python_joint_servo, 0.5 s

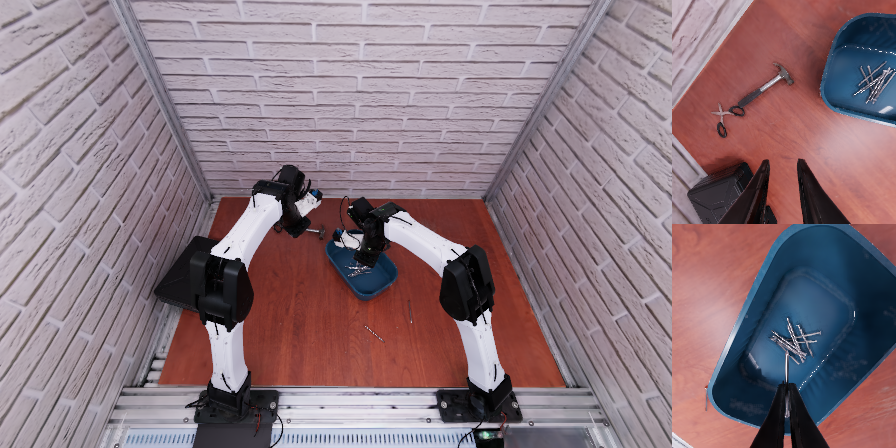R joints 35 126 113 -68 -2 -30, 379 -32 99, 10 11 -99, 90 -43 4, 2. L joints -16 114 109 -65 -1 28, 446 178 179, 34 -9 -94, -67 -73 -17, 28. Camera -115 71 882, 64 -1 -77, -1 -100 1
right.servo_j([0.608, 2.203, 1.973, -1.183, -0.028, -0.522])
right.gripper.move(0.002)
left.servo_j([-0.279, 1.984, 1.902, -1.126, -0.010, 0.491])
left.gripper.move(0.028)

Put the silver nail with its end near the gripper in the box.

right.servo_j([0.604, 2.211, 1.973, -1.176, 0.002, -0.492])
right.gripper.move(0.001)
